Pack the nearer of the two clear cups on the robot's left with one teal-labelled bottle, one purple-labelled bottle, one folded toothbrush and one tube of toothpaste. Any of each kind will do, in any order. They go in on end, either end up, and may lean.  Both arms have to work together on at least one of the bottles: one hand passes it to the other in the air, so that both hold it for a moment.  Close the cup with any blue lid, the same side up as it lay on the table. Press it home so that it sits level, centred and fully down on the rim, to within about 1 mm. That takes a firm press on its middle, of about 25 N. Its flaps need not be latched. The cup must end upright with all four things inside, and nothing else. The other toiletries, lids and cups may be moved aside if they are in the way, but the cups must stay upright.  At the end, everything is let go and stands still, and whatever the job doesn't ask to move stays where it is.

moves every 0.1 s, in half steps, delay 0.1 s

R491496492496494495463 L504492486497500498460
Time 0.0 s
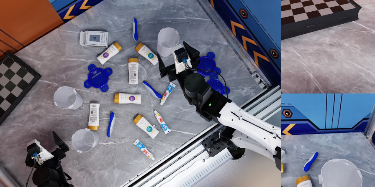C582 R525704323464526590592492539092 L406737246453542578586503551093

R484490485492486490463 L510486473492502495460
R468492472486476481481 L520472451485502493471
R454486461483470479500 L531468434479504489492
R446494451480464475500 L543478423470504483500
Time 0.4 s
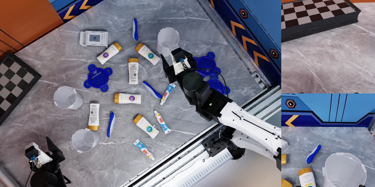C582 R522705320460534585588488547056 L407729242453542577586503551046

R447510446478462471500 L552494419464506479500
R451524447476462468500 L557500423459506476500
R451530447476462468500 L559496424459506476500
R451534447474462466500 L565492425460506477500
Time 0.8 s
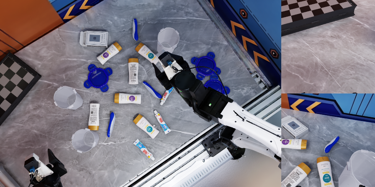C582 R514707313451549572576483563056 L414722232456554572587503550046

R452536445474460466500 L571492427460506477500
R454532446474460466500 L580490432460506477500
R454532446476460468500 L579484437460502477500
R455534445476460468500 L580478447462500478500
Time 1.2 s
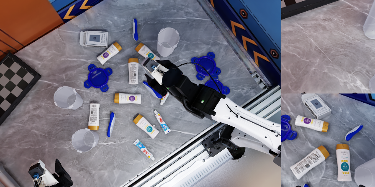C582 R507713306449566555560481578056 L425717225466567566590502544046

R456536443476460468500 L577474455463496480500
R458536444474460466500 L573472471464494482500
R459534445473460468500 L565470485465490484500
R462534444475460469500 L550474504465488484500
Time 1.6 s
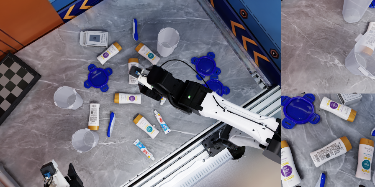C582 R500718300452579537542484589056 L438709224475577558592500539046

R463536443475460469500 L540472519465488487500
R468536443475462469500 L526470526470488488500
R472534451477466473500 L520474527473490490500
R482528457479470477500 L514476519478492490500
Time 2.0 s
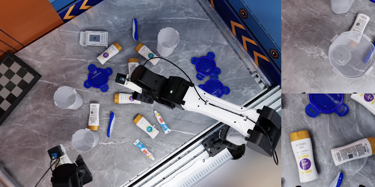C582 R494724293459589520524490597056 L444705233480587545591500541046

R491518466485478483500 L511486505483496494500
R492514471488480485500 L508490503484498495500
R493512474489482488500 L507492500485500493500
R491512477490484489500 L507490507487500494500
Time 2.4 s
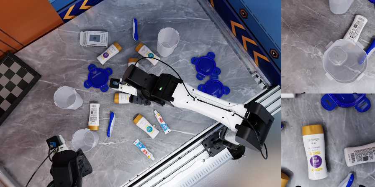C582 R492727290464593511515494599056 L445702236481590540590500543046

R493512478490484489500 L506492506489500495500
R493510478492486490500 L506492502489500495500
R491508480491486492500 L504492501489500495500
R493510481491488492500 L503492502489500495500
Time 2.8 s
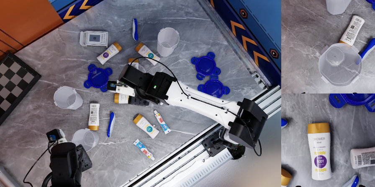C582 R491729289468594506510497599056 L445701239483591537591500542046

R493510481491488492500 L503492502489500495500
R494506484493490493500 L503496495491500496500
R495502485496492495500 L504498491492500497500
R497498486497494498500 L503500485492498497500
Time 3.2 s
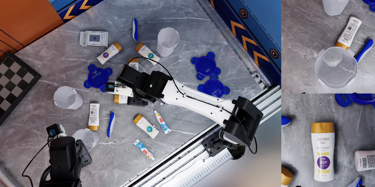C582 R491731288470595503507499600056 L446700241484592535591499542046

R499498487497494498500 L502498487494498498500
R498498489497494498500 L500498488494498498500
R498498489497494498500 L502498489
R497498491 L501498491
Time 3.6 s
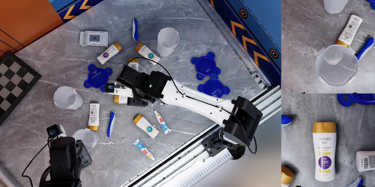C582 R491731288470595502506499600056 L446700241485593534591500542046

R497500493 L502500494
L501502496
hold
hold
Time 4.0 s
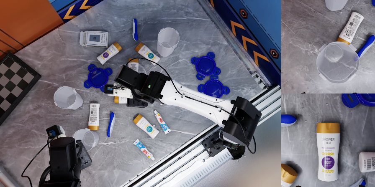C582 R490731287471596501504500600056 L446700240485593532590500543046

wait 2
R494528501500502500500
R490556501
R490580501500504500500
R494590498
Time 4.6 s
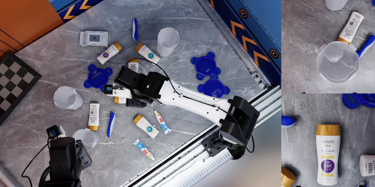C582 R489736286472596500504501600056 L446700240485593532590500543046

R494574501
R490556505504506505500
R491542506504506505500
R494538506504504505500
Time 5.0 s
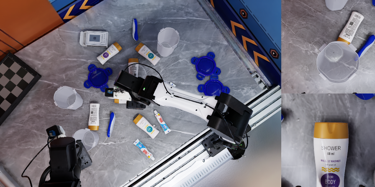C582 R489746286472596500504501600056 L446700240485593532590500543046

R499536504
R502534504
R502528504
R502526504
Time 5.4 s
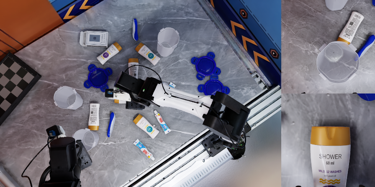C582 R488750286471596501504501600056 L446700240485593532590500543046

R505528503
R506530502
R509530501
R509522501
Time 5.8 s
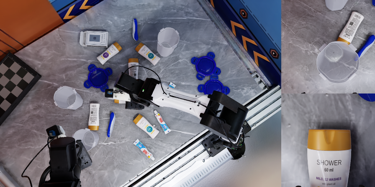C582 R488752286470596501504500600056 L446700240485593532590500543046

R507516500
R507512500
R509514501
R509514501
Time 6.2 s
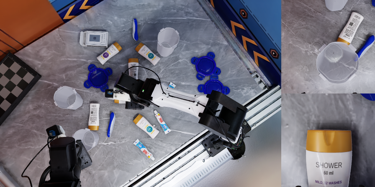C582 R488753286470595501504500600056 L446700240485593533590500543046

R509510501
R503506502
R502502504
hold
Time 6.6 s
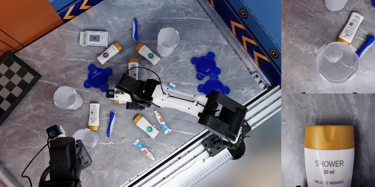C582 R489754286471596501505500600056 L446700240485593533590500543046

hold
hold
R501500498498500499460
R501500498498500499460
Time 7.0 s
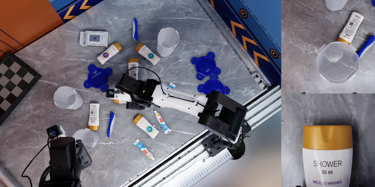C582 R489754287471596502505500600037 L446700240485593532590500543046

R501500498498500499463
R501500498498500499464
R501500498498500499464
R501500498498500499464
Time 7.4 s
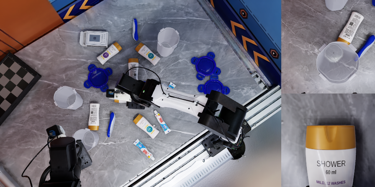C582 R489754287471596502506500600036 L446700240485593532590500543046

R500480500 L509488501502504494500
R500460500 L515476503502506487500
R504432493498496513490 L539468506504508476500
R503406488499492531490 L558460509504512469500
R502412489500492533490 L550476504500510474500
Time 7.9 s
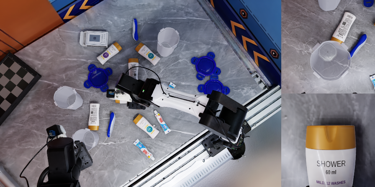C582 R491751285471596499505502600036 L450696241493593536591491540046

R500404478500488540490 L557486504499510473500
R499410468500486548490 L569490504499512468500
R502432468501486539490 L561488506499510473500
R498424458501484543490 L564486508500510471500
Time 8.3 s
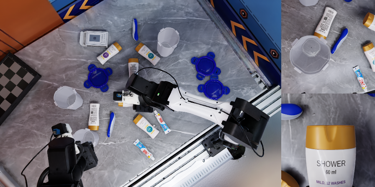C582 R495742279458591496501505600036 L457695242507593536592480535046

R491420456502484549490 L568486509502510468500
R494430458502486544490 L559488508501508472500
R496424452502486549490 L566490512502508471500
R494420443501484553490 L573492516505510467500
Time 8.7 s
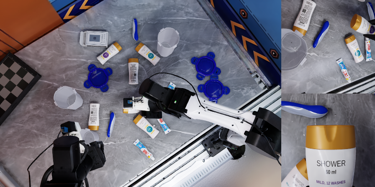C582 R498736274445583493496506600036 L465694242519591536590469531046

R493432452502486544490 L561494516504508472500
R494426446502486549490 L564500515504510469500
R494422443501486553490 L571504515503510466500
R497436450499488545490 L561504513501510472500
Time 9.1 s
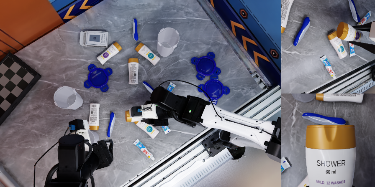C582 R501731265433573489489505599036 L473695244533587536586457527046

R494428451501486546490 L562504514502510471500
R488428456501488546490 L557502515504508472500
R496434452501488543490 L558508514504510472500
R492438464501490539490 L547502512504508476500
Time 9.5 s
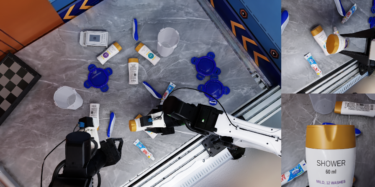C582 R503726257424563484484505599036 L481697245544583534581447524046

R485438471500492536490 L542498513506506480500
R482440476502494534490 L537498512505506482500
R485442476501492532490 L535502508505506482500
R485442479502494530490 L531500508504506483500
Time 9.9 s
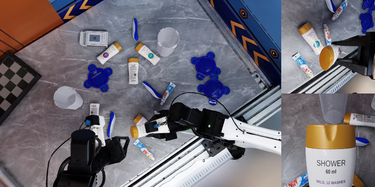C582 R503723253419556481480505598036 L485699246551579534578441522046

R486444481502494530490 L529498507504506486500
R488448482503494528490 L529494507504506486500
R489448483503494528490 L527496506504506486500
R489446483503494528490 L527498506504506486500
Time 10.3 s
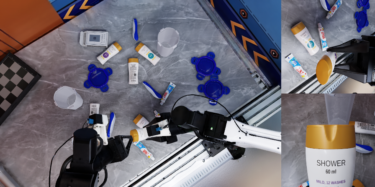C582 R503721251417552480479504598036 L487700247555576534575437520046

R488450485503496525490 L521496504503506488500
R489454491504496524490 L519492503504504491500
R489460495503498521490 L515490503503504492500
R491462499504498519490 L513492502502504494500
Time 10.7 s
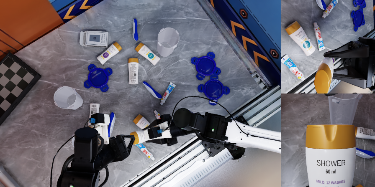C582 R502719249415549479478504597036 L489700247557575534574435519046

R492462497504498519490 L512492500502504494500
R492462497504498519490 L512494500502504494500
R492466497504498517490 L510494499
R494476498502498511490 L507496500
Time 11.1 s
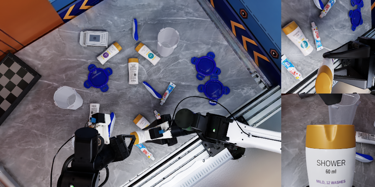C582 R502716249413544479477501597036 L490700247559573534572433518046

R497488498 L504498501
R498496499
hold
hold
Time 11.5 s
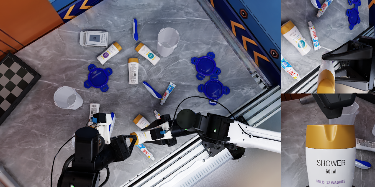C582 R501714249412542479477500597036 L490699247560573534572433517046

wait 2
L507514500501498503500
L514526500
L521534501
L516532508502496504500
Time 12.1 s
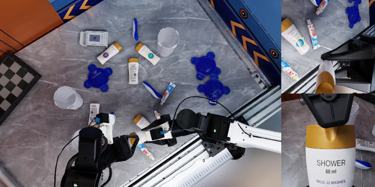C582 R501714249412542479477500597036 L493703246561573532572433517046

L507516512506494506500
L497506512506494506500
L492502509504494505460
L491502506504496505460
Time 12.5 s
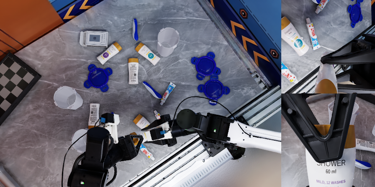C582 R501714249412542479477500597036 L495705247560573533572433517027

L491502506502496504473
L494498506503498502480
L494498506503498502480
L494498506503498502480
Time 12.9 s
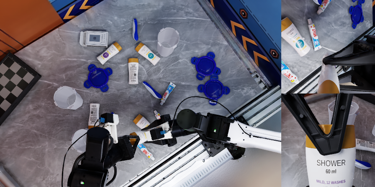C582 R501714249412542479477500597036 L495705247560573533572433518021

L494498506
L495498504
R500500500500500500520 L495498504
R500500500500500500520 L498498503
R500500500500500500518 L498498503
L502498497
L502498494
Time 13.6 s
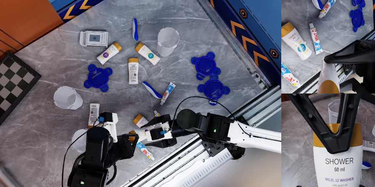C582 R501714249412542479477500597055 L494705248558574536573434517021

L503498492
R526488507 L492488490
R554476516 L483476489
R554476516 L483476489
R541500510497510486500 L470462490
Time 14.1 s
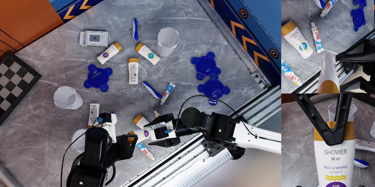C582 R506709252410538481479498598055 L492705248557574535573435519021

R523532501492520468500 L464456489502504497490
R513544502490530460500 L453454488502504497490
R509548515490542457500 L449456486502506497490
R507550526490548457500 L446464484498504506490
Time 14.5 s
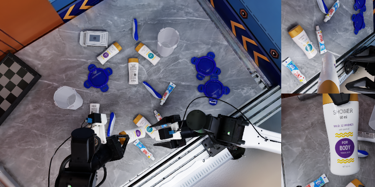C582 R509713249415550485485504599055 L484700248556574537573435520021

R506548530490552457500 L444470483493502515490
R505546532491552459500 L444478483488500526490
R505542529493554460500 L438490486481496533490
R505540529493554460500 L430504486475494539490
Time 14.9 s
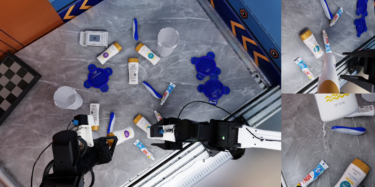C582 R508720250425566497505510599055 L476693247549578538578441520021

R508540529495554461500 L424510484474490540490
R509540530493554462500 L421512482473490542490
R510540528495552461500 L422510480474490543490
R510540525495552461500 L421510482474488543490
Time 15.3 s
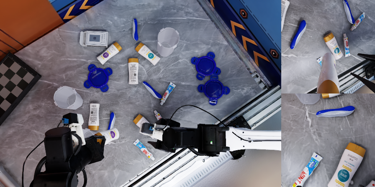C582 R508725251440580508528511595055 L466692247531589534586458529021

R511538524496550462500 L419510481474488543490
R516528520499538473500 L437512483477492532490
R519526519499536473500 L442512484478492531490
R517524518499532476500 L446512484480492527490
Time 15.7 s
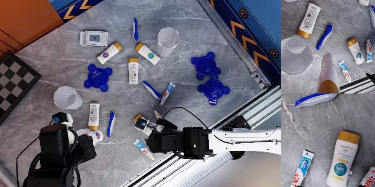C582 R508730252455588514546509588055 L457692246515595529590475535021

R511524517500530474500 L447508487480492527490
R513520513501524479500 L457508489484494521490
R516516513503522481500 L462510489485494519490
R516514513504520483500 L464512489486494517490
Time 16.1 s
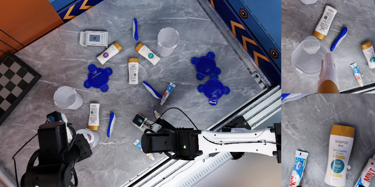C582 R508732252465592516556507582055 L452692246505597526591485539021

R513516513504518483500 L466512490485494516490
R513516513502518482500 L465512492485494516490
R513516513502518482500 L467510493485494516490
R513514513502516482500 L467510493486494517490
